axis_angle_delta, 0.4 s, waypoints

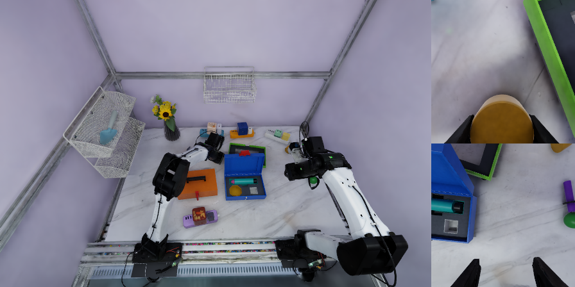R 263 -284 200, 39 5 -92, 15 -99 1, 57. L 474 42 31, 44 -25 -86, -50 -87 0, 55. Camera -128 63 874, 64 -1 -77, -2 -100 0

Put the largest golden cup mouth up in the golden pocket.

right position: 0.1 9.5 1.8; rotation: 0.34 -0.85 0.40 31.6; gripper: 7.1
left position: 0.3 0.8 5.3; rotation: 0.69 0.49 -0.53 1.0; gripper: 4.1
